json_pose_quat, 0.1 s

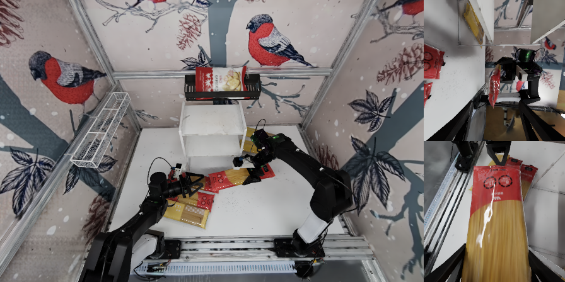R 265 -73 184, -18 59 -79, 97 24 -4, 80. L 233 114 196, 35 -93 -11, 3 -11 99, 72. Camera -118 58 900, 64 0 -77, -1 -100 -1
{"right": {"position": [0.265, -0.073, 0.184], "rotation": [0.268, -0.587, -0.742, -0.183], "gripper": 0.080}, "left": {"position": [0.233, 0.114, 0.196], "rotation": [0.656, 0.734, 0.130, 0.121], "gripper": 0.072}}

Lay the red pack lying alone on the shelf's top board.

{"right": {"position": [0.268, -0.066, 0.208], "rotation": [0.270, -0.573, -0.744, -0.212], "gripper": 0.039}, "left": {"position": [0.225, 0.105, 0.212], "rotation": [0.679, 0.722, 0.099, 0.092], "gripper": 0.071}}
